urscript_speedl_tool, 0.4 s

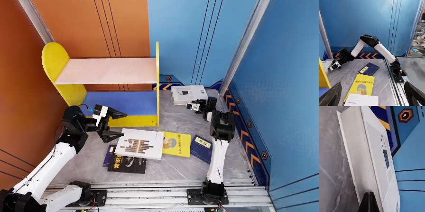R 255 836 737, -43 37 82, 19 -86 48, 4. L -158 531 346, 100 1 2, 2 -2 -100, 95. Camera 873, 0 77 64, 100 0 0

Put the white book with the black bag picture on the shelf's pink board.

speedl(in_tool([-0.002, 0.001, 0.004, 0.08, 0.09, -0.26]), a=5) # right
rq_move(248) # right
speedl(in_tool([-0.001, 0.000, 0.000, 0.00, 0.00, -0.02]), a=5) # left
rq_move(0) # left
